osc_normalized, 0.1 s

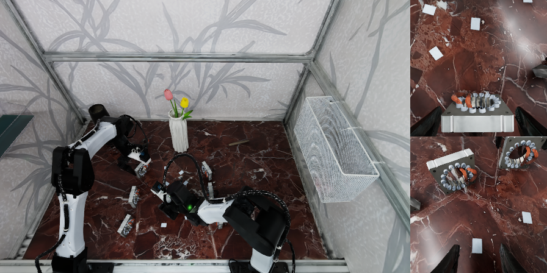R 245 49 47, 38 66 -65, 87 -49 2, 49. L 408 175 56, -21 -38 -90, -88 48 0, 87. Camera -102 -110 867, 64 -1 -76, 0 -100 1

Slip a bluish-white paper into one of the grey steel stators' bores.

[0.000, 0.000, 0.000, 0.000, -0.002, 0.006, -0.06, 0.000, 0.000, 0.000, 0.000, 0.000, 0.000, -0.87]
